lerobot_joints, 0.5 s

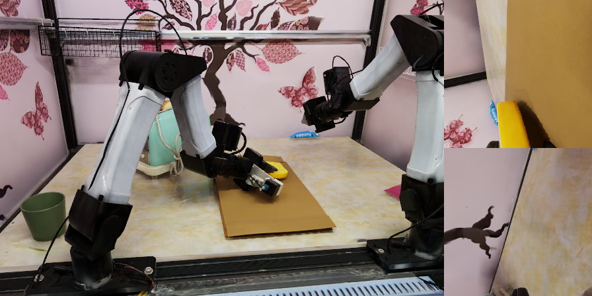R joints 5 98 55 15 -7 77, 485 -242 148, 86 19 -46, -41 -27 -87, 0. L joints -44 120 48 49 23 103, 314 -84 44, 35 -86 -37, -5 37 -93, 30. Camera -436 137 399, 93 -11 -34, -11 -99 0
{"right_j1.pos": 4.9, "right_j2.pos": 98.3, "right_j3.pos": 54.9, "right_j4.pos": 15.3, "right_j5.pos": -6.8, "right_j6.pos": 77.1, "right_grip.pos": 0, "left_j1.pos": -43.6, "left_j2.pos": 120.2, "left_j3.pos": 48.5, "left_j4.pos": 48.6, "left_j5.pos": 23.2, "left_j6.pos": 103.3, "left_grip.pos": 33}

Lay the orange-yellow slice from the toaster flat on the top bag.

{"right_j1.pos": 4.9, "right_j2.pos": 98.3, "right_j3.pos": 54.9, "right_j4.pos": 15.3, "right_j5.pos": -6.8, "right_j6.pos": 77.1, "right_grip.pos": 0, "left_j1.pos": -47.8, "left_j2.pos": 106.0, "left_j3.pos": 41.7, "left_j4.pos": 41.8, "left_j5.pos": 19.2, "left_j6.pos": 99.3, "left_grip.pos": 34}
